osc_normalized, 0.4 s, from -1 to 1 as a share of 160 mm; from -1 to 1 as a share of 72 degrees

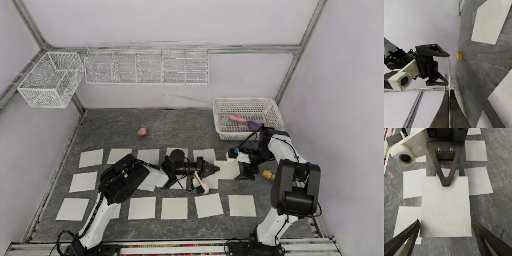R 299 -261 102, 0 60 -80, 100 -2 -1, 91. L 299 -175 94, -2 -100 -6, -3 6 -100, 2. Camera -109 -56 883, 63 -2 -78, -2 -100 1

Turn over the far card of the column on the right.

[-0.001, -0.240, 0.117, -0.023, 0.000, -0.028, -1.00, 0.003, 0.001, 0.010, -0.001, 0.004, 0.001, 1.00]
